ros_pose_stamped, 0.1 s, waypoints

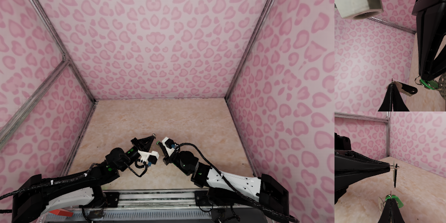R 207 -27 226, 69 71 -8, 72 -70 2, 1. L 226 15 262, 71 -71 4, -19 -23 -95, 2. Camera -118 -65 885, 64 0 -77, -1 -100 -1
right_pose: {position: {x: 0.2073, y: -0.0268, z: 0.2264}, orientation: {x: -0.674, y: -0.292, z: -0.628, w: 0.258}}
right_gripper: {position: 0.0015}
left_pose: {position: {x: 0.2255, y: 0.0151, z: 0.2624}, orientation: {x: -0.359, y: 0.594, z: -0.699, w: 0.172}}
left_gripper: {position: 0.0021}

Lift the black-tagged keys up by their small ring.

right_pose: {position: {x: 0.2139, y: -0.0182, z: 0.2488}, orientation: {x: -0.656, y: -0.280, z: -0.645, w: 0.274}}
right_gripper: {position: 0.0000}
left_pose: {position: {x: 0.2256, y: 0.0150, z: 0.2629}, orientation: {x: -0.364, y: 0.591, z: -0.699, w: 0.170}}
left_gripper: {position: 0.0000}
